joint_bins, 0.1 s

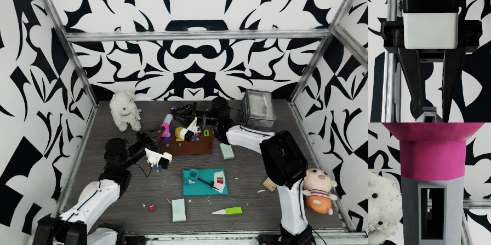R joints 32 123 86 40 -51 -87, 424 104 264, 14 99 3, -1 -2 100, 23. L joints -10 66 28 39 36 92, 329 143 265, 68 -73 -1, 2 4 -100, 40. Camera -124 68 889, 63 -1 -78, -1 -100 0

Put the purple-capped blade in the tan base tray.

128 128 128 129 128 128 64 128 128 128 128 128 128 0
